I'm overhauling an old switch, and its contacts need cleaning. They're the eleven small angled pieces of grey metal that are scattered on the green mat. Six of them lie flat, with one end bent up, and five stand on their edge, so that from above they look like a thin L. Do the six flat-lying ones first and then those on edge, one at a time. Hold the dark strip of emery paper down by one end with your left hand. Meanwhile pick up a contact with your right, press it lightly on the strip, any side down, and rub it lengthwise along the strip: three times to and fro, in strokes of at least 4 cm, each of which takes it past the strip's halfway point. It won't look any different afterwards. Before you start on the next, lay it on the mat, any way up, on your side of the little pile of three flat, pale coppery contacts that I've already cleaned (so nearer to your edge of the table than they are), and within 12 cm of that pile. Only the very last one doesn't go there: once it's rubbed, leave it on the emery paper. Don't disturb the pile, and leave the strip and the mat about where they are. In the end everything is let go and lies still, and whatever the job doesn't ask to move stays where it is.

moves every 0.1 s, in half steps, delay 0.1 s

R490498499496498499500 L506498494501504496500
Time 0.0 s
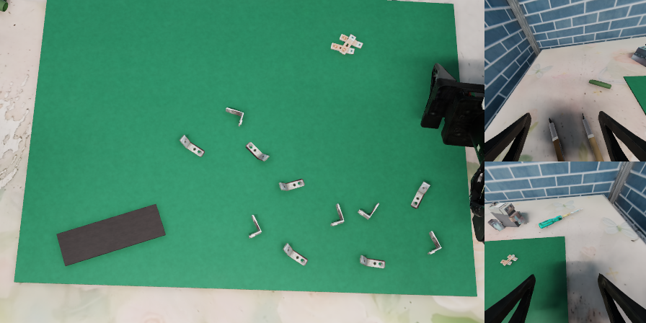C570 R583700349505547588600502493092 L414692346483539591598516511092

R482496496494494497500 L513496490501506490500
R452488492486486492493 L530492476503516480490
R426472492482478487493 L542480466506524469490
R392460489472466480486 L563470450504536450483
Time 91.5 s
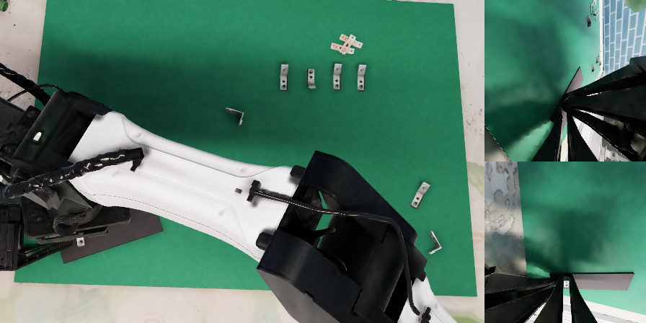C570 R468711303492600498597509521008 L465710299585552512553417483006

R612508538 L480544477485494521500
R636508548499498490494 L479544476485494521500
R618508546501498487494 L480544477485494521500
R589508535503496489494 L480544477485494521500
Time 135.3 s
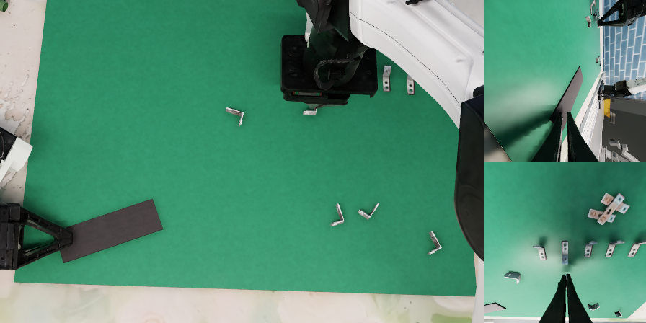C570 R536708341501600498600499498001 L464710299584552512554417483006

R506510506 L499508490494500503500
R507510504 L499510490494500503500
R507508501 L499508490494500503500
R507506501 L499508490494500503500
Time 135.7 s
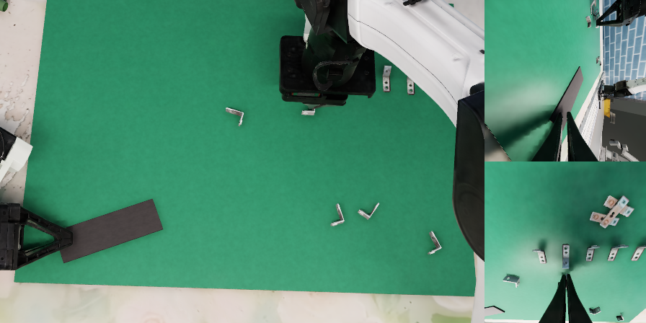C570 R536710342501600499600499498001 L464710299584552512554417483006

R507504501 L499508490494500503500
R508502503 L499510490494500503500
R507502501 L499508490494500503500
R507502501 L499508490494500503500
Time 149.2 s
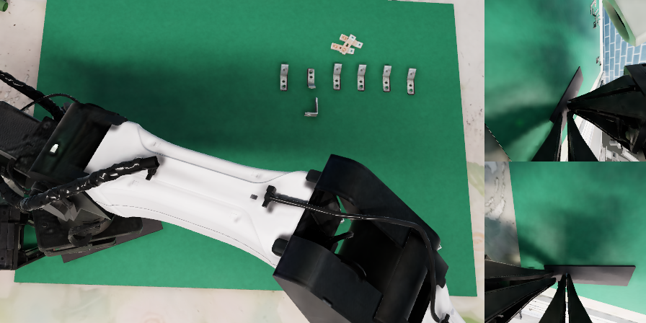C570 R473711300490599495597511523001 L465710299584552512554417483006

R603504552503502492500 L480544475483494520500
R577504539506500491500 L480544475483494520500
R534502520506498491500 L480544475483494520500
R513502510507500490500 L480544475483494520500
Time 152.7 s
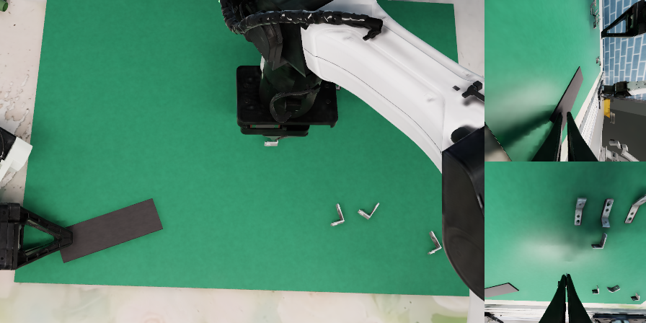C570 R527704331501600496600499501001 L464710299584552512553417483006

R599488556507500501500 L499510490493500504500
R562500539507496504500 L499510490494500503500
R535512530507494504500 L499510490494500503500
R510520518506492506500 L499510490494500503500
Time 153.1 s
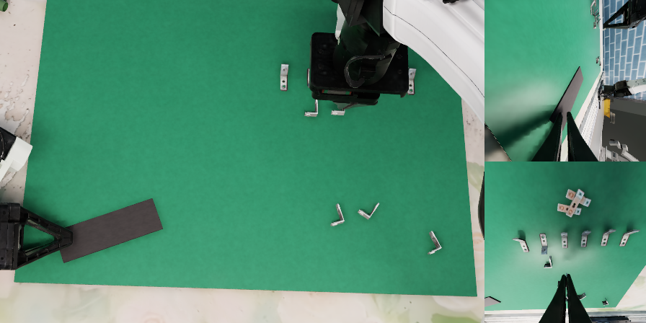C570 R544704340503600497600497495001 L464710299584552512553417483006

R500524508503494506500 L499510490493500504500
R493520501503494506500 L499510490493500504500
R494514503503496506500 L499510490493500504500
R494508503503496506500 L499510490494500503500
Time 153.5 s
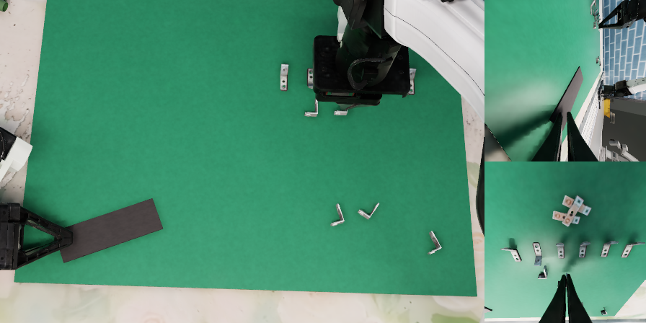C570 R545708341503600498600497497001 L464710299584552512553417483006

R494506503503498506500 L499510490494500503500
R494504500503498506500 L499510490493500504500
R496504499503498506500 L499510490493500504500
R494500500503498506500 L499510490493500504500
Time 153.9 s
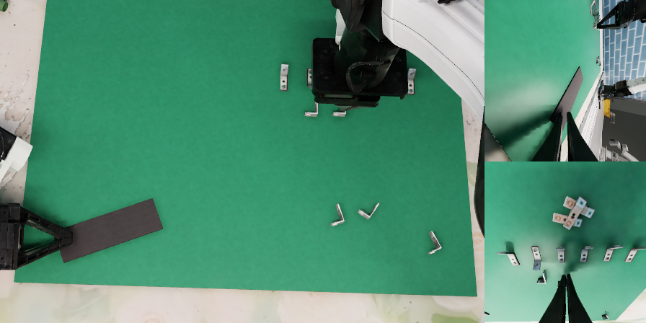C570 R545710341503600498600497498001 L465710299584552512553417483006

R494498500503498506500 L499510490493500504500
R494496500503498506500 L499510490493500504500
R494496500 L499510490493500504500
R494494500 L499510490494500503500
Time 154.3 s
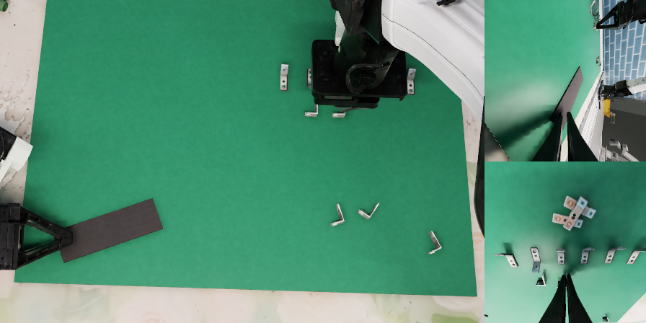C570 R545711341503600498600497498001 L465710299584552512553417483006

R496492501 L499510490493500504500
R496492501 L499510490493500504500
R497490500 L499510490494500503500
R497490500 L499510490493500504500
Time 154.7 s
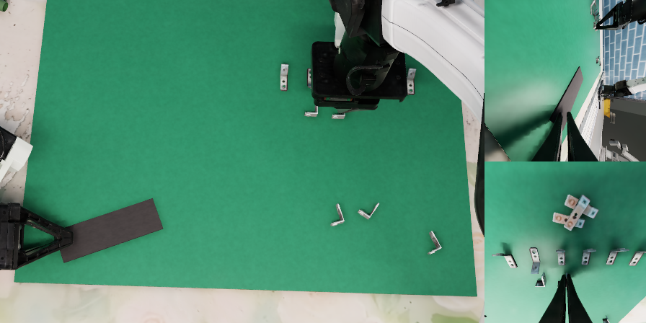C570 R545711341502600498600498499001 L465710299584552512553417483006

R497490500 L499510490493500504500
R499490501 L499510490493500504500
R499490501 L499510490494500503500
R499492501 L499510490493500504500
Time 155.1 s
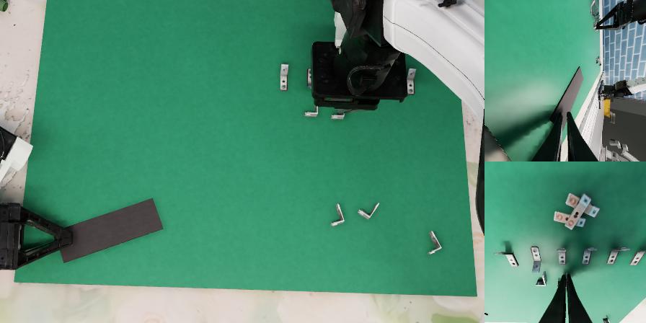C570 R545711341501600499600499499001 L465710299584552512554417483006

R500494503 L499510490493500504500
L499508490494500503500
L499510490494500503500
L499510490493500504500
R500500500499500499514 L499510490493500504500
R500498500499500499514 L497510489493500504500
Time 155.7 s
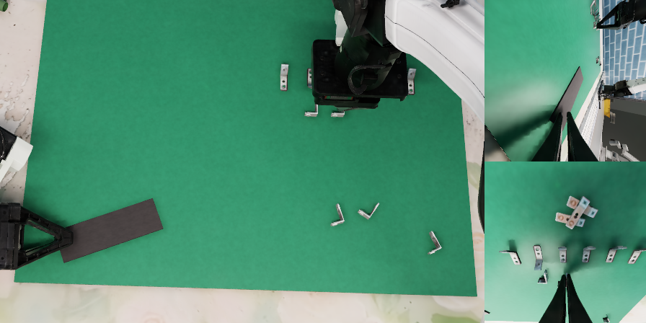C570 R545710341501600499600499499002 L465710299584552512554417483006

R500482500499500499511 L499510490493500504500
R500466500 L499510490493500504500
R503452492500506500500 L497510489493500504500
R506442480501512499500 L499510490494500503500
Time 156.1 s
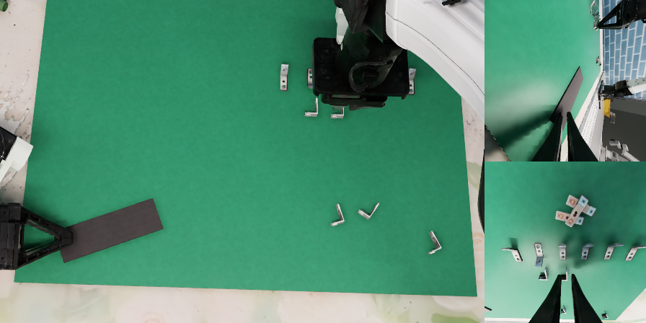C570 R545708341501600498600499499014 L465710299584552512554417483006

R515448445500530500500 L499510490494500503500
R522458418500546500500 L497510489493500504500
R531494387496560499509 L497510489493500504500
R531522375496570499509 L497510489493500504500
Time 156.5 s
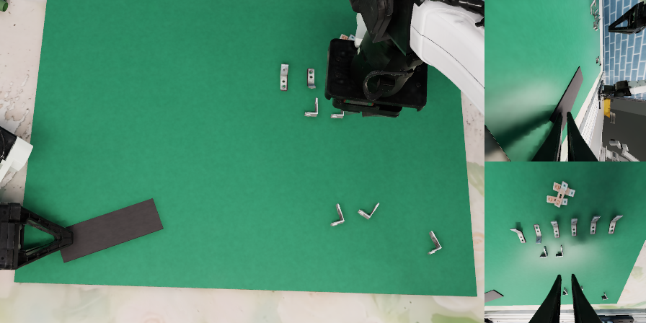C570 R548700333500600501599500486016 L465710299584552512554417483006

R528532387496572499505 L497510489493500504500
R521530400500572500500 L497510489493500504500
R508518435504558501500 L497510489493500504500
R504514456504544501500 L499510490493500504500
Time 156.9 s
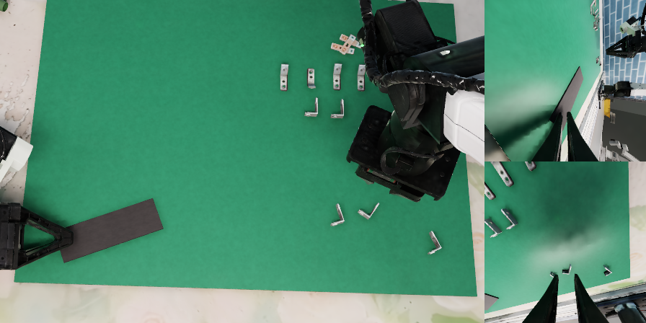C570 R554703313502600497589497455023 L465710299584552512554417483006

R496512482503528500500 L497510489493500504500
R494514492500516500500 L499510490494500503500
R494512497500508500500 L499510490494500503500
R496512496 L497510489493500504500
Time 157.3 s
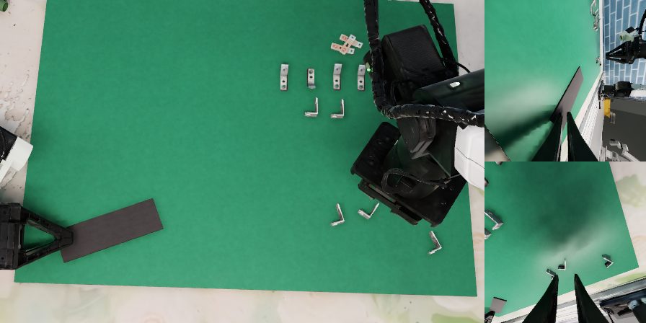C570 R554703310500600499582499443023 L465710299584552512554417483006

R496512496 L497510489493500504500
R496510496 L497510489493500504500
R497508497 L497510489493500504500
R497506497 L497510489494500503500
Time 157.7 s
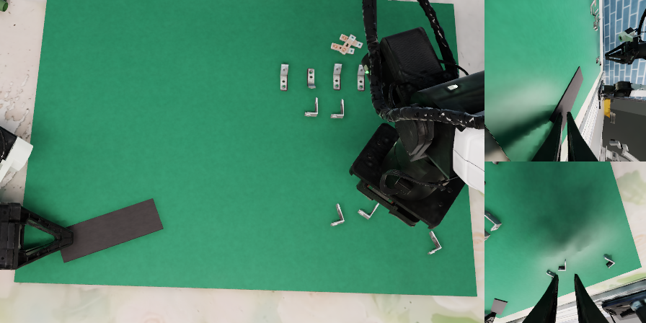C570 R554703309500600499581499442023 L465710299584552512554417483006

R499506499 L497510489493500504500
R499504499 L497510489493500504500
L499510490494500503500
L497510489493500504500
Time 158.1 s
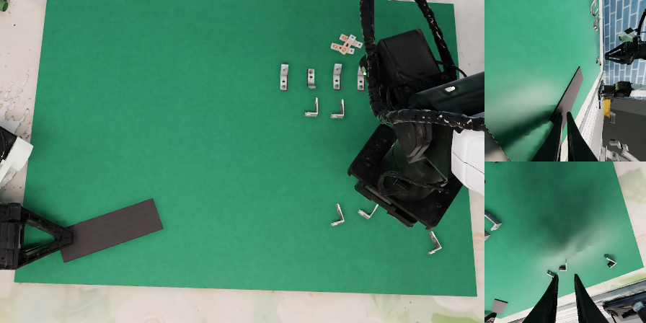C570 R554704309500600500581500441023 L465710299584552512554417483006

L497510489494500503500
L497510489494500503500
L497510489493500504500
L499510490493500504500
L497510489494500503500
L497510489493500504500
L497510489493500504500
R500508500500496500500 L497510489493500504500
R500516503500494500500 L497510489493500504500
R500528503 L497510489494500503500
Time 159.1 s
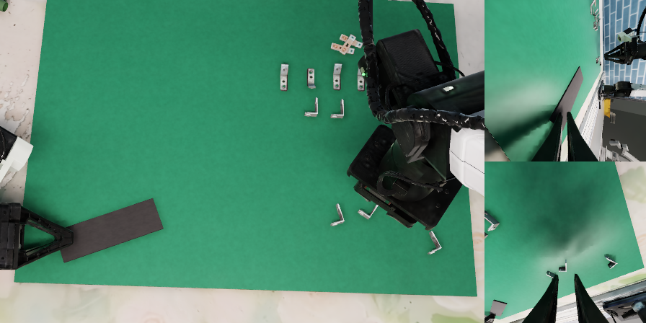C570 R554705309500600499581499442023 L465710299584552512554417483006

R499536504 L497510489494500503500
R499532504 L497510489493500504500
R499526507 L497510489493500504500
R497514508 L497510489494500503500
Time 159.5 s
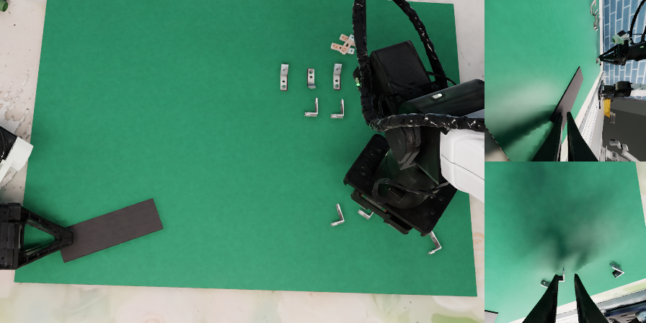C570 R554710308501600497582497442023 L465710299584552512554417483006

R497506508 L497510489494500503500
R499502507 L497510489494500503500
R499500504 L497510489493500504500
L497510489494500503500
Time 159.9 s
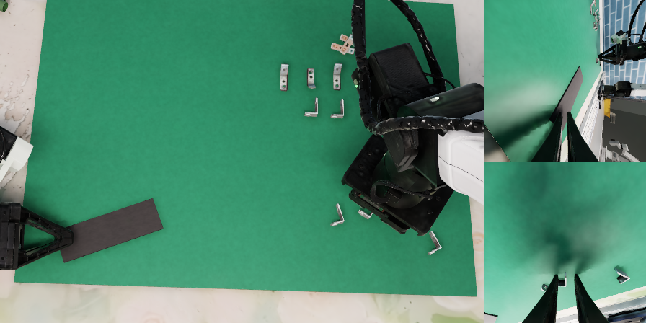C570 R554711309501600499582499442023 L465710299584552512554417483006

L497510489494500503500
L497510489494500503500
L497510489493500504500
L497510489493500504500
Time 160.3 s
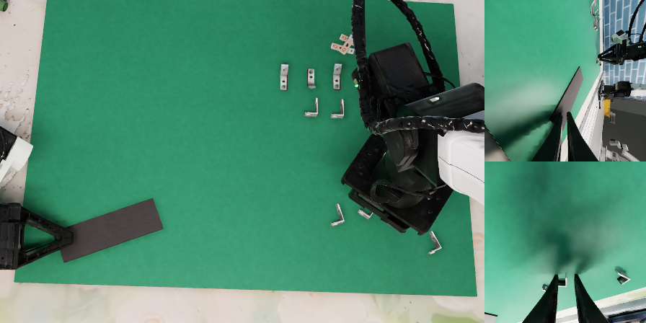C570 R553711309500600499582499443023 L465710299584552512554417483006

L497510489493500504500
R500500500499500499478 L497510489494500503500
R500500500499500499478 L497510489494500503500
R500500500500500500493 L497510489493500504500
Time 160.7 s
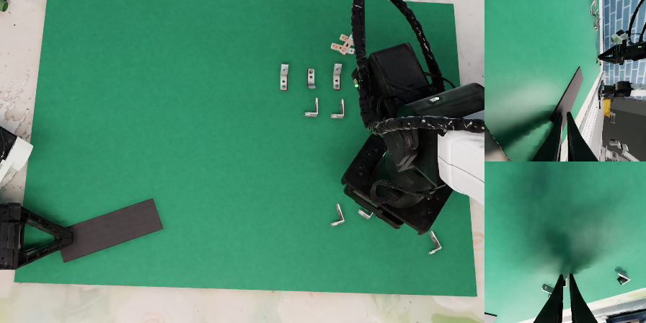C570 R553711309500600499583499444005 L465710299584552512554417483006

L497510489493500504500
L497510489494500503500
L497510489494500503500
R500482500 L497510489493500504500
R500464500 L497510489494500503500
R489448500500496500500 L496514487492498506500
R475434503501492501500 L493520484489498509500
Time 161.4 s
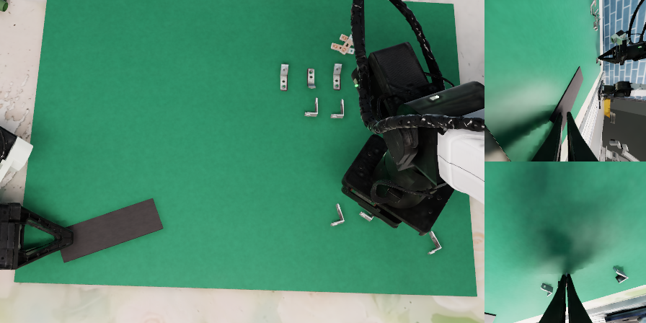C570 R553710309501600497583498444001 L465710299584552512554417483006

R441436503504480504500 L489528480487496513500
R415446498504472504500 L484536476485494516500
R377466491501460507500 L482540473482494518500
R354482491500454506500 L479546470482494521500
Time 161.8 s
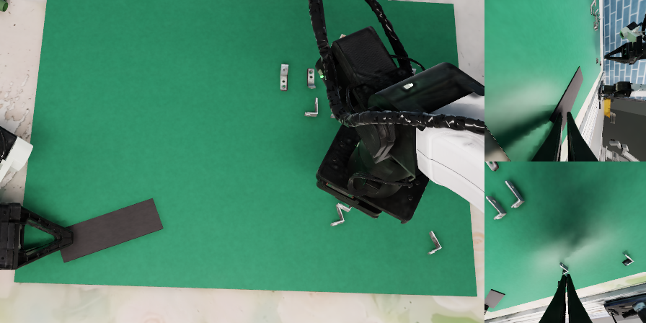C570 R543702309500600500590500457001 L465710299584552512554417483006

R336496492497450506500 L479546470482494521500
R329498494499448507500 L479544473483494520500
R330494498500446508500 L479544473483494520500
R332492499501444510500 L479544473483494520500
